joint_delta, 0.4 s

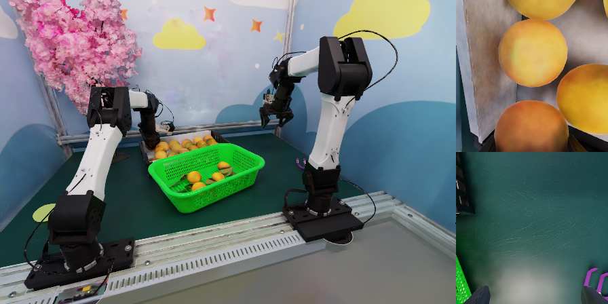R joints -3 88 76 -54 -2 -4, 359 -326 183, 42 0 -91, 0 -100 0, 74. L joints -14 146 135 -54 -12 60, 576 189 72, 44 9 -89, -85 -28 -45, 54. Camera -402 90 432, 88 -26 -40, -28 -96 0

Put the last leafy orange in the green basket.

R500500500500500500501 L514537516525491509494
